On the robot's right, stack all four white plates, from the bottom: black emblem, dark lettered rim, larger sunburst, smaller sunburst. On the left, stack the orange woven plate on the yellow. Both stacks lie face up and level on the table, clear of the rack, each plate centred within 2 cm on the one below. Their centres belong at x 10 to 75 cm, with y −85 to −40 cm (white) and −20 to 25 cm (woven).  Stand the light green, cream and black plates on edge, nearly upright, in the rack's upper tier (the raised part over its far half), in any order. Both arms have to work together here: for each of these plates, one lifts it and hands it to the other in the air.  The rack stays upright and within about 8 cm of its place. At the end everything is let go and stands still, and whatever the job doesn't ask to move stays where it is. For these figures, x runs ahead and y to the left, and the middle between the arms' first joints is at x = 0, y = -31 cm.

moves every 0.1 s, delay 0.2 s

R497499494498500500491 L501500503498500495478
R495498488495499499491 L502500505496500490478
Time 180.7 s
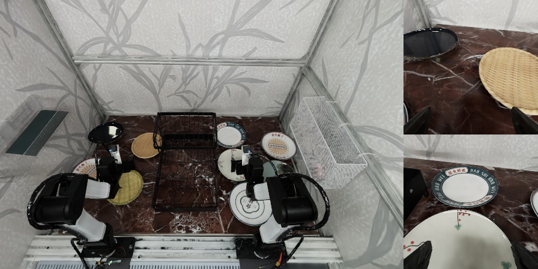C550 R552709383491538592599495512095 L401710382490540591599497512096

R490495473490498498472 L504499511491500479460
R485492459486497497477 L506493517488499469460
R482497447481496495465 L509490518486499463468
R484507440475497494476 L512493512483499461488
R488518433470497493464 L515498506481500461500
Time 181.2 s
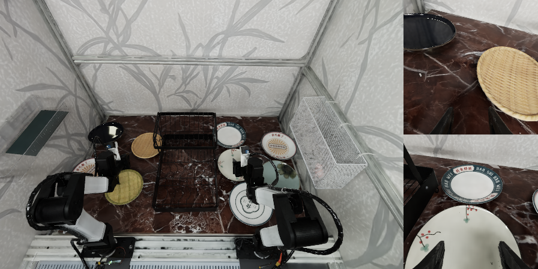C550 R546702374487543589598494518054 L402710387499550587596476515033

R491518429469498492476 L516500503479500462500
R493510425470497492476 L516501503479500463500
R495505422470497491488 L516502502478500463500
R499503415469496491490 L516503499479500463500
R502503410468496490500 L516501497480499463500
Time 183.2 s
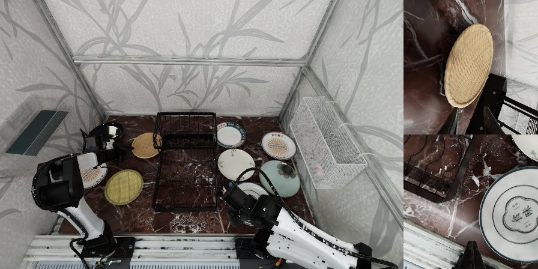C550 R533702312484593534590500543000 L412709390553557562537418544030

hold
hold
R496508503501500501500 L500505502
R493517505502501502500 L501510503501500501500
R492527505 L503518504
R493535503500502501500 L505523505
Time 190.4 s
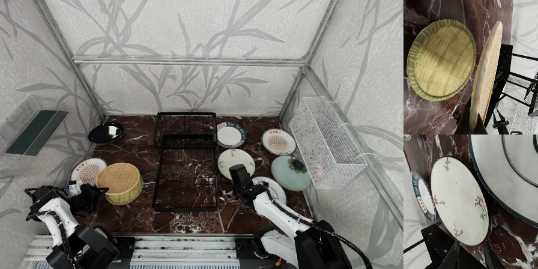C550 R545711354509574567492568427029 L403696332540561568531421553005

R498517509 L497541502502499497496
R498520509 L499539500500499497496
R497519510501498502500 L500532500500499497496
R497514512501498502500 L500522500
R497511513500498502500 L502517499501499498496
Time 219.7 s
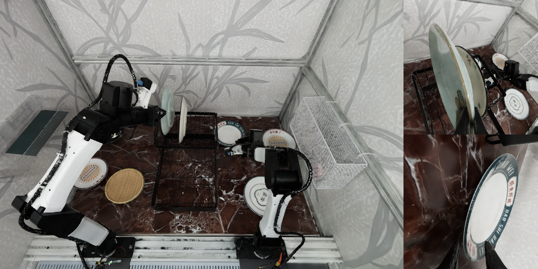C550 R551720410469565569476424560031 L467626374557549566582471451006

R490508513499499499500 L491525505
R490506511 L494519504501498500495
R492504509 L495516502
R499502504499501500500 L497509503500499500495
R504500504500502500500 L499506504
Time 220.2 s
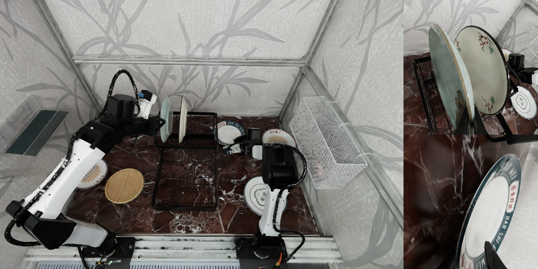C550 R548722415466564569473423559031 L465638374555551566583471453006

R504499503500502500470 L500504503500499501531
R503499503500501500470 L500504503500499501531
R501499503500501500489 L499507501498499501522
R501500502499501500495 L497521498493499504500
R501500502499501500495 L494529493489499506500
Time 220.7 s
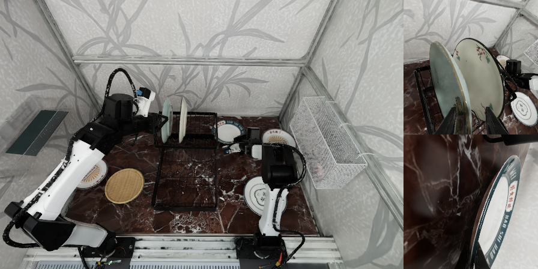C550 R548722415466564569473423558006 L465632376557543570582471451035

R501499502499501500495 L491531490488499506500
R501497500 L483526481487499506500
R502494498 L476520473488498505500
R504481496 L460530466485491500500
R504468493 L450543464481485495500
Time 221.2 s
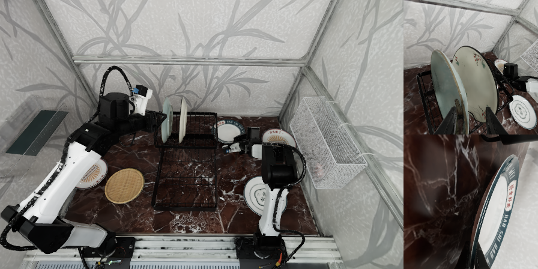C550 R548721416466564569473423558006 L462628373557540572582471451035

R508453488499505501496 L439569470476477490500
R513440486499510501496 L437583480473472485500
R523438474499522503496 L438593488472469481500
R532443462498533504496 L439592492474467479500
R537455445495542505496 L441589491476467477496
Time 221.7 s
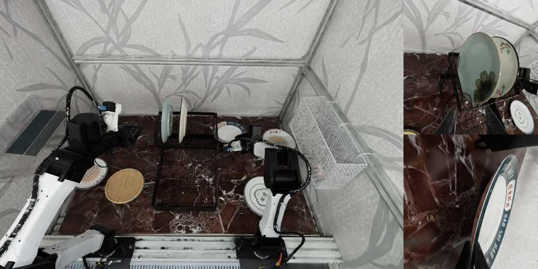C550 R549714411469569566477427565006 L441637363544539581587457474035

R538468435493547505496 L442586489478466475500
R535476431493550505496 L442585487480465474500
R531479429494551504496 L443586485481464473500
R525482428495552502496 L442587483482463473500
R523486426496553500496 L442586481483463472500
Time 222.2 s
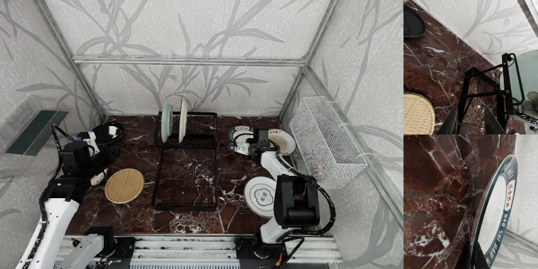C550 R561700388500575566514434574006 L415662359517545588572433520032

R520491425498552498496 L443587479483463472500
R519495423498552495496 L445587477484463472500
R516497428500548492496 L449585473485466472500
R515496432502545490496 L452583470486467472500
R512494439504540488496 L456575468489471472500
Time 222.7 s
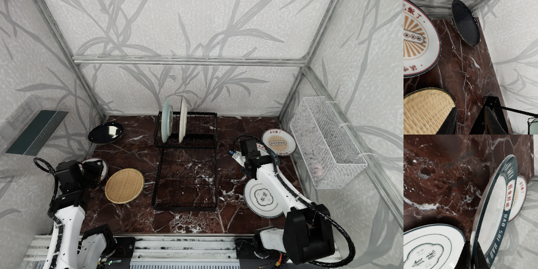C550 R561697361531581550552442562006 L390685354487551585532421553032

R510493444506537486496 L463565468492474473500
R507495449506533485496 L475550473495481477500
R505495452507531485496 L486539478497487481500
R507493462508526486496 L501533484496494484500
R510490470508521487496 L510533486494497486500
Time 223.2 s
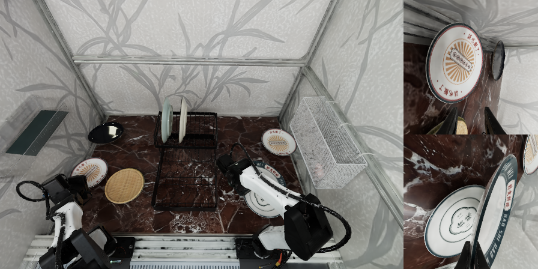C550 R556702338555579528569438538006 L367701346469558575490419558032

R513487482507514489496 L516535487493499486500
R514486489505508490496 L516536486492499487500
R513486494503504491496 L516537486491499487500
R512487496501501491496 L516537485490499487500
R512487497500499491496 L514533486491499488500
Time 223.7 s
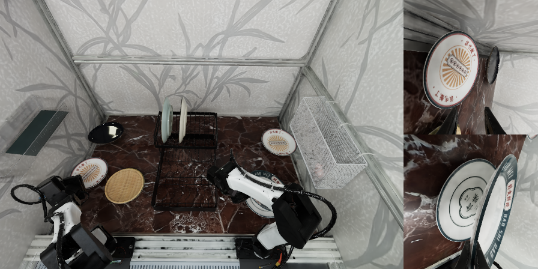C550 R555702331563574521572433520006 L366702346469556577487418556032

R512487497499498491496 L511524489493499491500
R511488498499498492496 L507515492495500494500
R509490499500498493496 L504508496497500496500
R507493500500498495496 L502504498
R504496500500498497496
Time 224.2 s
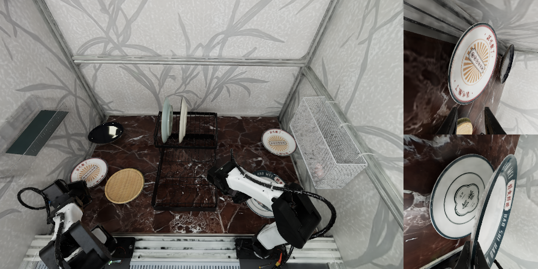C550 R557701330566572520569431520006 L369709343474564572479423561032

R502498500
L499498501
L499498501
L499498501
L499498501
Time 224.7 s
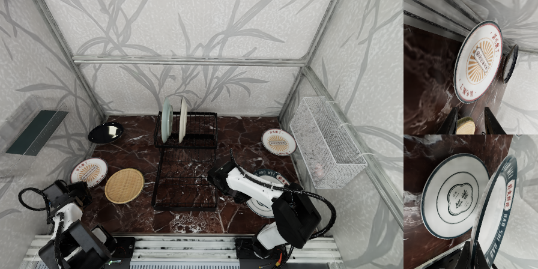C550 R558699330569569521566428521006 L370710342475566571478425562032

L499498501
L499498501
L499498501
L499498501
L499498501
L499498501
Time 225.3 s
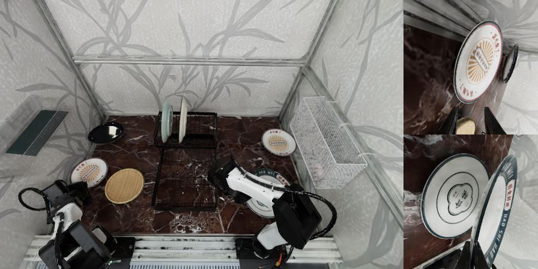C550 R558699330569569522566428522006 L370710342475566571478425562032

R497513505503501501496 L499498501
R495524510507502503496 L499498501
R497535511506503501496 L499498501
R499541510504504499496 L499498501
R501539508503503498496 L499498501
R502533505503503499496 L499498501
R502524504503502499496
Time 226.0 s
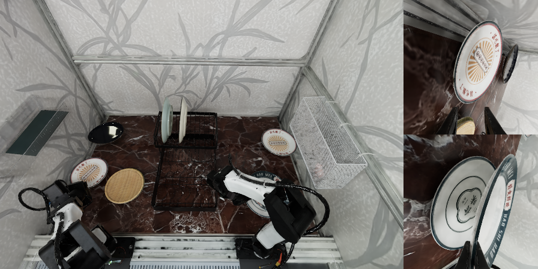C550 R558708331569569522566428520006 L370710342475566571478425562032

R503517503502502499496
R501510503501502499515
R499505503501501500515
R499503502500501500512
R498504501
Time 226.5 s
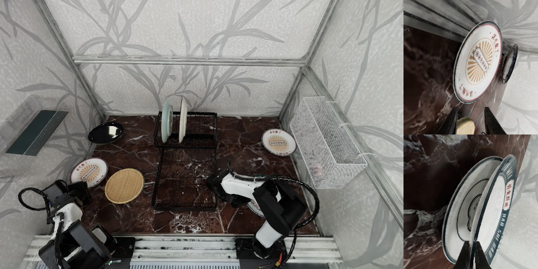C550 R558715332570568523565427520019 L370710342475566571478424562032

R495509500494499507500
R491513498487496513500
R493511498487498522506
R497507497489501529506
R496504495492504528506
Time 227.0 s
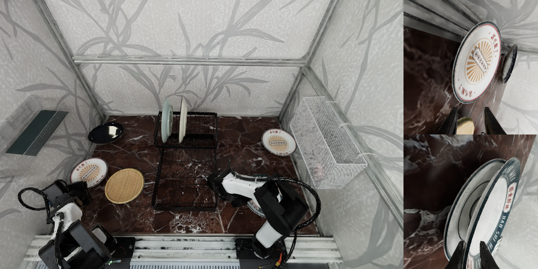C550 R557716332566572521568431525021 L370710342475565571478424562032

R492505493494504524500
R483508488492501516500
R478509484492500511500
R479500484492499507500
R481491486493499505500
